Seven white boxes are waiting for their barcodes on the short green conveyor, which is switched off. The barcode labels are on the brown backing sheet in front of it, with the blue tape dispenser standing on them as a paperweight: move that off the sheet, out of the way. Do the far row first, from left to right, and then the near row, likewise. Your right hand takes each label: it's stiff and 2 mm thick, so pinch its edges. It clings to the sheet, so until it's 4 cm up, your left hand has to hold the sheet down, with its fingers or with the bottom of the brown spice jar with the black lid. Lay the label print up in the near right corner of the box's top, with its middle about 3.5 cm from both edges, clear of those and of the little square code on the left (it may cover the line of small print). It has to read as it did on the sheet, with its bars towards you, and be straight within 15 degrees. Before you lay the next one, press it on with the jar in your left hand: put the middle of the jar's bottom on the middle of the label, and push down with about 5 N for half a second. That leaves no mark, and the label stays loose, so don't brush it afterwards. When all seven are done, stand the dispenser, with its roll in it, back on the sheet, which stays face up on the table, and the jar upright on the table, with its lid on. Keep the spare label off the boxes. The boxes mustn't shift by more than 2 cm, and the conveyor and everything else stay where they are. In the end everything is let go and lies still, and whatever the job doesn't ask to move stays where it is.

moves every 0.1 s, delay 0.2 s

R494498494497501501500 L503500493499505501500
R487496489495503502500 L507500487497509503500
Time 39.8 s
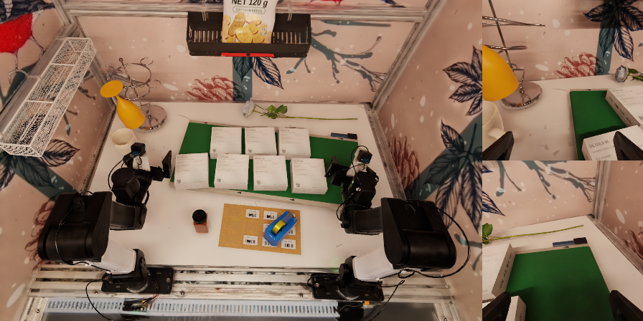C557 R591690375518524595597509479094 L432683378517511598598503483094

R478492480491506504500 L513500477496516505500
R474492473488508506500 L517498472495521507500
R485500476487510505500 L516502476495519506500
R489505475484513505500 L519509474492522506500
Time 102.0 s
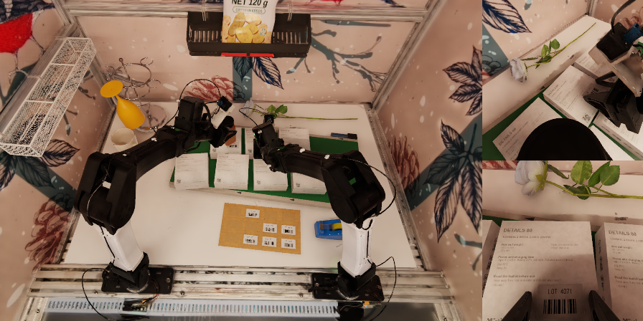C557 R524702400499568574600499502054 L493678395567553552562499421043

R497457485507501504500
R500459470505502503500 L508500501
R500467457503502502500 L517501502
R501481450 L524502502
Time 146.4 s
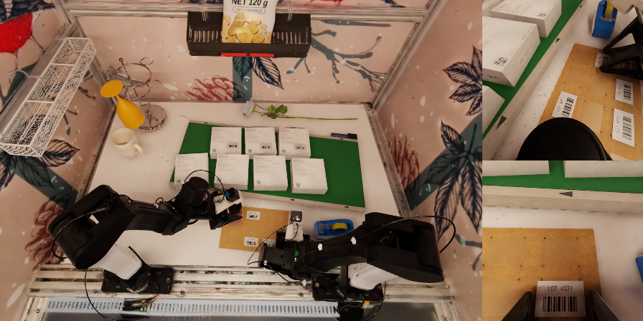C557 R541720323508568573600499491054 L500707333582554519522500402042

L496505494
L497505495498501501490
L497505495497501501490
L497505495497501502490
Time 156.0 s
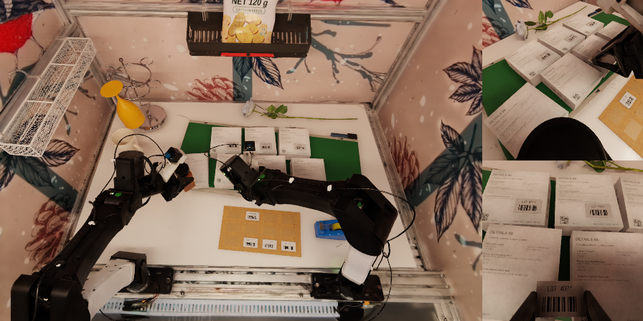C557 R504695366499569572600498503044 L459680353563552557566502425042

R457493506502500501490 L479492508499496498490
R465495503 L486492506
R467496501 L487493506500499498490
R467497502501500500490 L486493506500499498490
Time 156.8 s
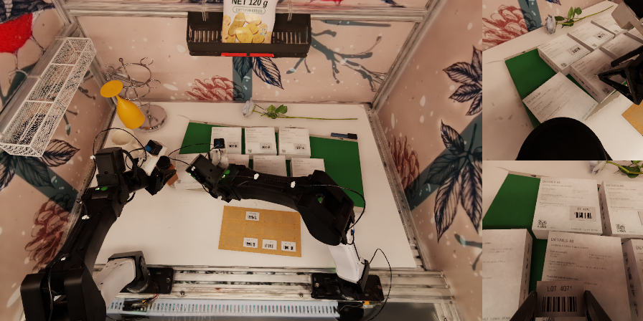C557 R481695368496568573600499505044 L445679359554553565576501436042

R460497504502499499490 L481493509499497498490
R469499501 L487494506
R478507498 L488493507500499498490
R484509499 L488493506500499498490
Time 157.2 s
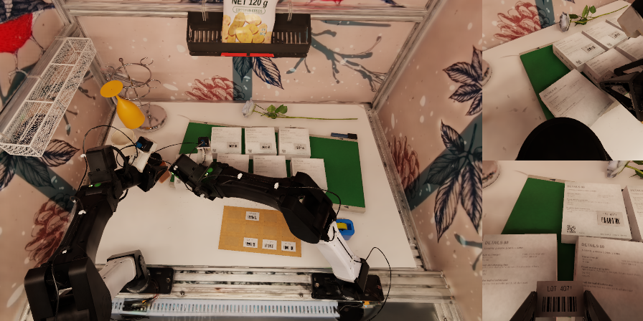C557 R470695369495568573600500507044 L438680362549554568581501441042

R483510502 L486493507500498498490
R484509501 L488493507500498498490
R488509500 L493493505
R492508499 L496493504501501498490
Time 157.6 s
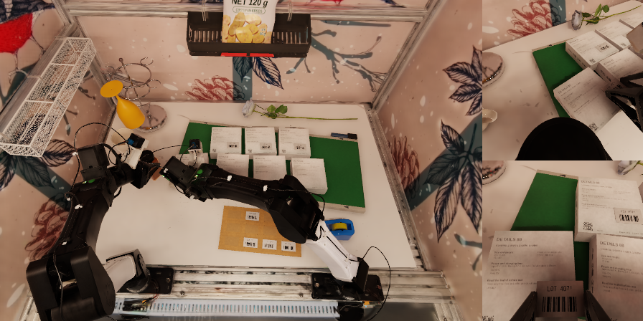C557 R466698369497569573600498507044 L432679364545555570584500446042

R495507500 L498493503
R495507500 L499492503501502498490
R494510500 L499492503501501498490
R494513500 L499492503
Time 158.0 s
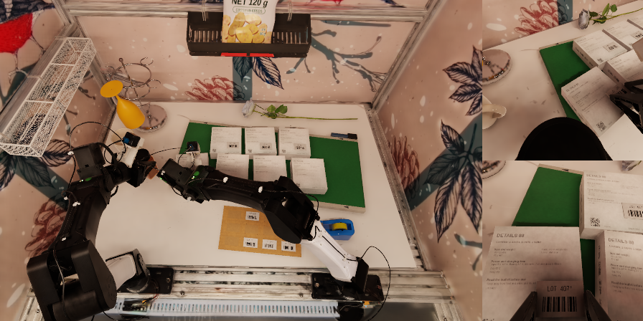C557 R465700369497569573600497507044 L429680365543555571585501448042

R494512500 L500493503
R495510500 L502493502500502497490
R496507500 L503493502500503498490
R496505499 L504493501501503498490
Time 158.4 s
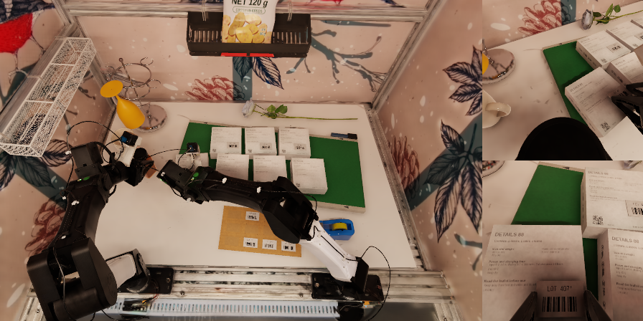C557 R465702369497569573600497507044 L428679366542555572586501449042

R496505499 L505494501501503498490
R496505499 L505495500501503497490
R497505499 L504495500500502498490
R498504500 L503496500
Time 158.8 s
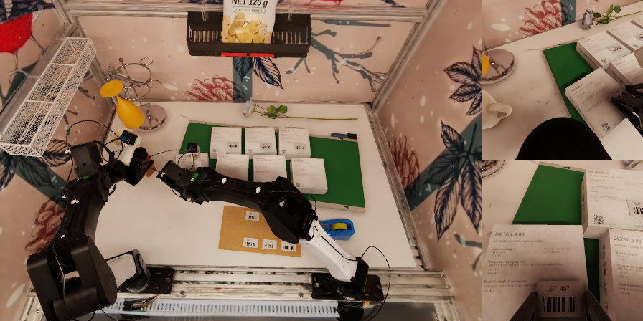C557 R464702369497568573600498507044 L428679366543555572586500448042

L502498500
hold
L501501499
hold
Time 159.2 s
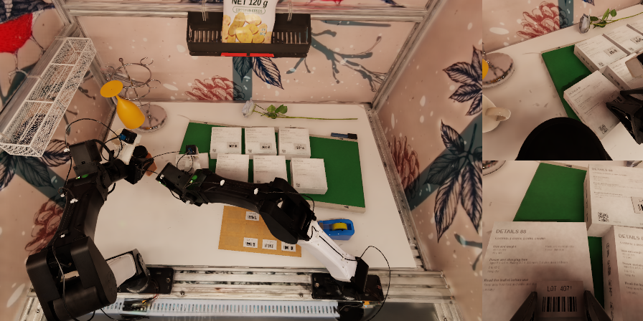C557 R463703369497568574600498507044 L428677366545554571585500447042

hold
hold
hold
R501500500500499500514
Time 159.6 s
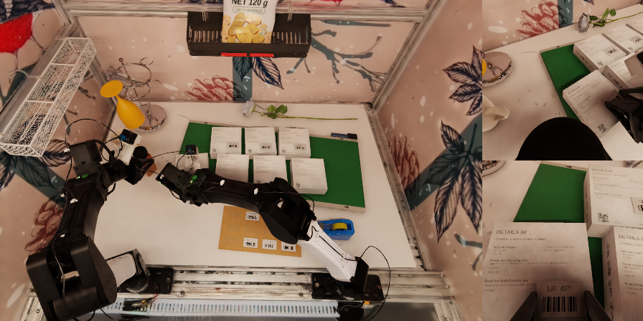C557 R463703369497567574600498507044 L428678366545554571585499447042

R501500500500499500510
R501499500500499500507
R499497500
R499497500
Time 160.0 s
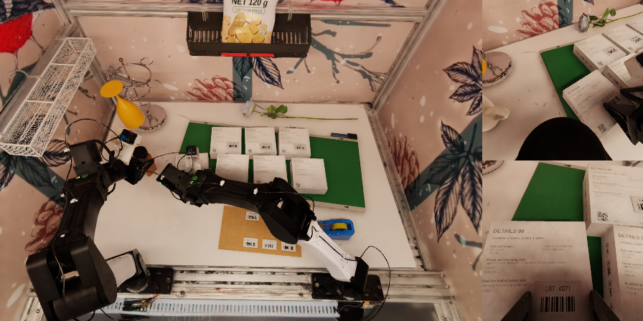C557 R464704369497567574600497506054 L428678366545554571585499447042

R499497500
R497488502501500503500
R495479503503500505500
R493470505504500507500
R491461507506501509500
R499454498505501509500
R507447490504502508500
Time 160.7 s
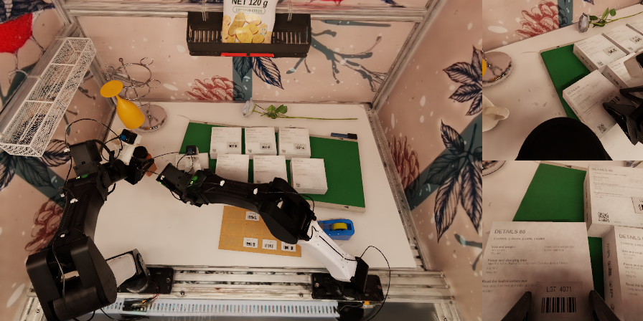C557 R463704370496567574600498507054 L428678366545554571585499447042

R518448479504503507500 L509501502500501500490
R524456470503503505500 L518501503
R529470465502504503500 L525502504
R529480465501504502500 L531503505501500500490
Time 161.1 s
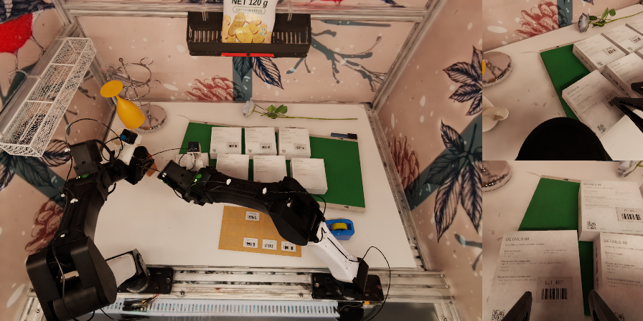C557 R468693365494565576600502506054 L431678366546555570584498445042

R531486467501505501500 L534505505
R533487468501505501500 L537507505501498500490
R524485478502505502500 L523506505501496501490
R524484477502505503500 L521505508502495501490
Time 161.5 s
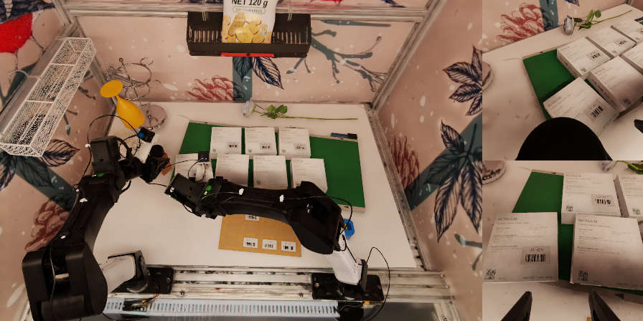C557 R477692353496566575600500505054 L445678367551555566580498440042

R526485475502505503500 L524506509502495501490
R533489469502505501500 L534508509502496501490
R524487476502504501500 L524509507501496500490
R524487477502504502500 L516512508501494501490
